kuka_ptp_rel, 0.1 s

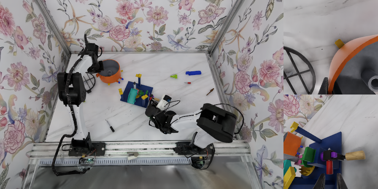R joints 62 88 25 26 47 73, 260 -72 81, 90 14 -41, -18 -75 -64, 18. L joints -3 125 104 -48 -6 -13, 507 297 81, 35 9 -93, 21 -98 -2, 6. Camera -159 4 903, 50 -1 -87, -1 -100 0

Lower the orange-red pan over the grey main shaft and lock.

R: GRIP(18.0)
L: PTP_REL {A1 -0.88, A2 -0.74, A3 3.06, A4 -4.28, A5 1.97, A6 4.31}
L: GRIP(0.0)
